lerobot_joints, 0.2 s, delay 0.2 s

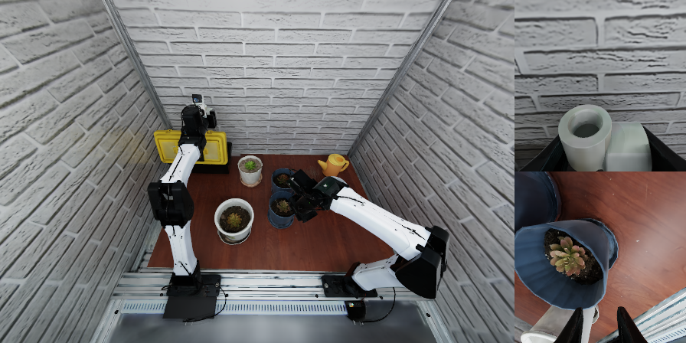R joints 41 87 78 -67 1 101, 240 -97 176, 18 14 -97, -85 -48 -23, 34. L joints 0 122 117 3 0 0, 654 305 383, 100 -1 -3, -1 -100 0, 57. Camera -52 65 802, 63 -1 -78, 0 -100 1
{"right_j1.pos": 41.2, "right_j2.pos": 86.9, "right_j3.pos": 77.6, "right_j4.pos": -67.0, "right_j5.pos": 0.6, "right_j6.pos": 101.0, "right_grip.pos": 36, "left_j1.pos": 0.3, "left_j2.pos": 122.0, "left_j3.pos": 117.3, "left_j4.pos": 3.3, "left_j5.pos": 0.5, "left_j6.pos": 0.4, "left_grip.pos": 60}

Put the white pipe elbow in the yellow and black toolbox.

{"right_j1.pos": 41.2, "right_j2.pos": 86.9, "right_j3.pos": 77.6, "right_j4.pos": -67.0, "right_j5.pos": 0.6, "right_j6.pos": 101.0, "right_grip.pos": 35, "left_j1.pos": 0.2, "left_j2.pos": 123.8, "left_j3.pos": 118.6, "left_j4.pos": 2.8, "left_j5.pos": 0.6, "left_j6.pos": 0.4, "left_grip.pos": 98}
